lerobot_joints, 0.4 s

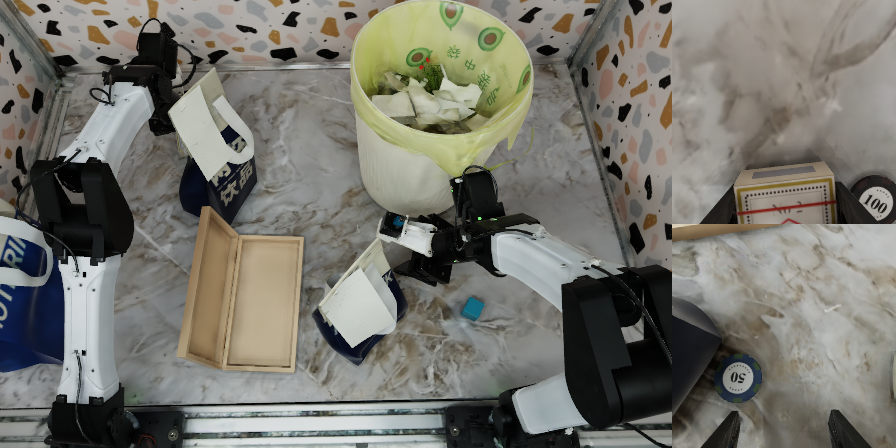R joints 11 92 42 -20 -32 -58, 286 -158 42, 19 58 -79, 96 -27 3, 58. L joints -5 152 136 -51 -2 -14, 596 263 22, 39 0 -92, 16 -98 7, 57. Camera -21 -40 843, 42 0 -91, -2 -100 -1
{"right_j1.pos": 10.8, "right_j2.pos": 92.1, "right_j3.pos": 42.3, "right_j4.pos": -19.9, "right_j5.pos": -32.2, "right_j6.pos": -57.8, "right_grip.pos": 63, "left_j1.pos": -5.0, "left_j2.pos": 151.8, "left_j3.pos": 135.5, "left_j4.pos": -51.2, "left_j5.pos": -2.1, "left_j6.pos": -14.4, "left_grip.pos": 61}

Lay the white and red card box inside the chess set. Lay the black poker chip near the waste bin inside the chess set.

{"right_j1.pos": 11.4, "right_j2.pos": 91.7, "right_j3.pos": 41.0, "right_j4.pos": -21.1, "right_j5.pos": -30.1, "right_j6.pos": -56.3, "right_grip.pos": 63, "left_j1.pos": -5.0, "left_j2.pos": 151.8, "left_j3.pos": 135.5, "left_j4.pos": -51.2, "left_j5.pos": -2.1, "left_j6.pos": -14.4, "left_grip.pos": 47}
